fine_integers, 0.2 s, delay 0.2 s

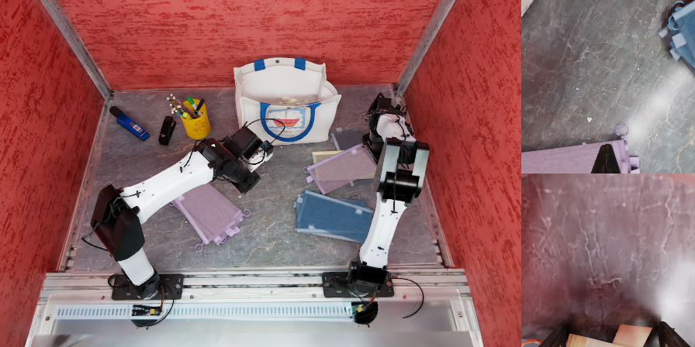R 432 -438 15, 7 -26 -96, -95 -31 1, 70. L 276 8 147, 22 -26 -94, -76 -65 0, 0. Camera -142 -30 982, 47 0 -88, -1 -100 -1
43246,-43797,1465,23932,-17263,3205,7008,27617,836,14687,26900,-12409,4728,0

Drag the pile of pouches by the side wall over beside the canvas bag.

43323,-43972,1982,23718,-17459,3502,6998,27626,817,14706,26897,-12410,4735,0
